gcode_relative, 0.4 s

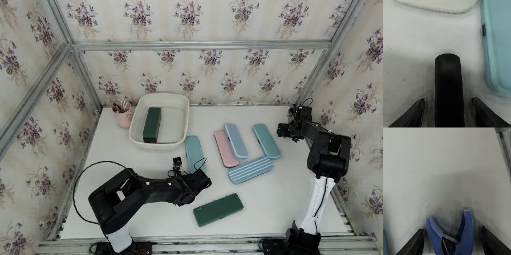R 539 -445 17, 57 -8 -81, -14 -99 0, 69. L 275 109 24, 68 18 -71, 24 -97 -1, 57. Camera -147 67 878, 64 -2 -77, -2 -100 1

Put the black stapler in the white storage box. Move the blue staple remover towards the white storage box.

T1 G91 G1 X0.4 Y-0.2 Z0.2 A-0.1 B-0.2 C0.2 S27.1
T2 G91 G1 X-0.2 Y-1.0 Z-0.2 A-0.3 B0.2 C-0.2 S0.0
